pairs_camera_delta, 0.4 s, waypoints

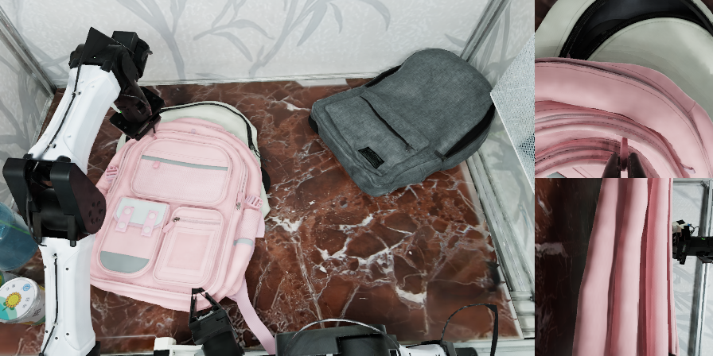R -127 226 704, -44 -72 54, -8 -57 -82, 42. L -266 -107 837, 2 35 94, 60 -75 27, 5. Camera 789, -2 -48 -87

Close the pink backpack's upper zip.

R: position x=-8 y=+4 z=-1 rotation rx=-0.5 ry=-1.0 rz=-2.7 grip=-42 | L: position x=-33 y=+51 z=-20 rotation rx=-7.7 ry=-12.7 rz=-21.4 grip=-4
